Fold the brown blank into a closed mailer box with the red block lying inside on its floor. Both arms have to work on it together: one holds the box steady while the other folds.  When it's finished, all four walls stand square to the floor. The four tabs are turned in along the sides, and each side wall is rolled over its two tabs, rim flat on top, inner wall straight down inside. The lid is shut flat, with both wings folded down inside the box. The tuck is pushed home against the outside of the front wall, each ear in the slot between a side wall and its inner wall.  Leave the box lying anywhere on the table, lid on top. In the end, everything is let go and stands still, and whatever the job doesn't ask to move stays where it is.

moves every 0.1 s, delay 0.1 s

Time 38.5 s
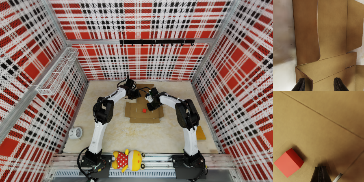C550 R531716377472595511586520546000 L507706404552581528585447496040

R525541466485501487500 L496506495496499502500
R526541466485501487500 L498504497497499502500
R526541466485501487500 L499502498
R525541466485501488500
R525541466485501488500
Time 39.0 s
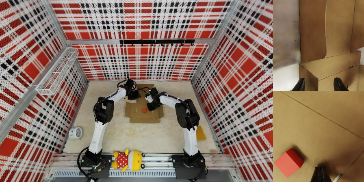C550 R531716377472595511586520546000 L506708403550583526586449500040

R525541466485501488500
R526541466485501487500
R526541466485501487500
R526541466485501487500 L494486499
R525541466485501488500 L488473497
R525541466485501488500 L484474483
R525541466485501488500 L483474471503500498500
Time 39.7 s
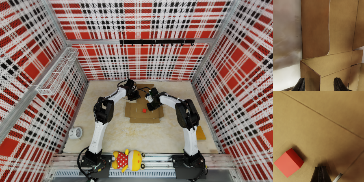C550 R531716377472595511586520546000 L505708400549584523586450501040

R526541466485501487500 L482475463505500497500
R526541466485501487500 L484476465507500496500
R526541466485501487500 L487479469509500495500
R525541466485501488500 L488483470508499495500
R525541466485501488500 L489485468508499495500
